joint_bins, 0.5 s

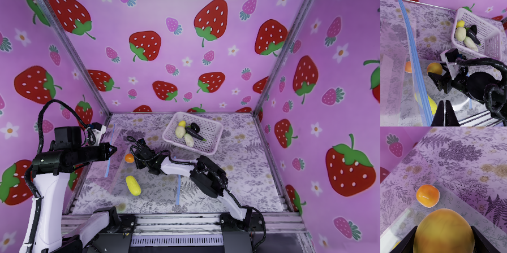R joints 62 128 94 -7 12 28, 315 209 103, 54 56 -63, 55 -80 -24, 65. L joints 7 59 79 -73 25 0, 239 265 318, 59 -36 -72, -14 -93 34, 3. Camera -110 -59 900, 63 -1 -78, -1 -100 0

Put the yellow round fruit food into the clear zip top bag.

137 157 164 121 105 95 67 128 128 128 128 128 128 0
